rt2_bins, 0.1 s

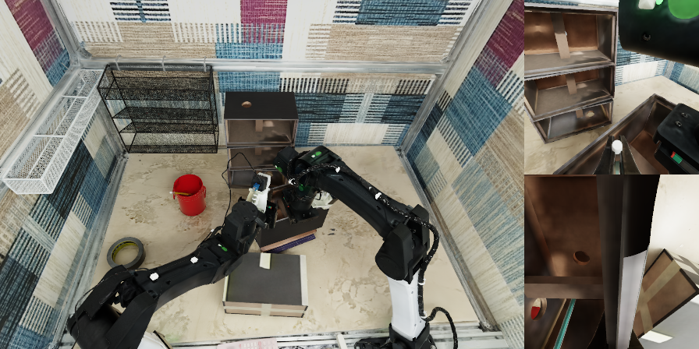R 320 -53 153, -1 11 -99, -96 -29 -2, 9. L 361 17 229, 87 -47 -16, -47 -88 6, 4. Camera -118 92 888, 64 -7 -77, -7 -100 3

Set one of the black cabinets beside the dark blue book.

0 128 128 128 128 128 128 255 128 128 128 127 128 128 255
